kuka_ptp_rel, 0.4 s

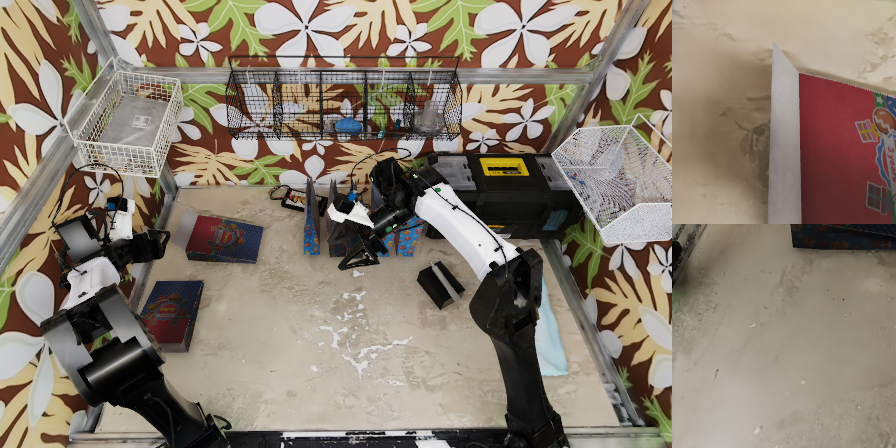R joints 29 129 129 -77 -59 -60, 338 53 224, -34 80 -49, 94 24 -24, 80. L joints 37 102 70 -12 39 16, 432 497 160, 81 -17 -55, -6 -98 21, 78. Camera -107 68 878, 62 -1 -78, -1 -100 0

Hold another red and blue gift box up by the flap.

R: GRIP(79.7)
L: PTP_REL {A1 -2.32, A2 8.47, A3 5.01, A4 2.85, A5 0.92, A6 -4.95}
L: GRIP(78.2)
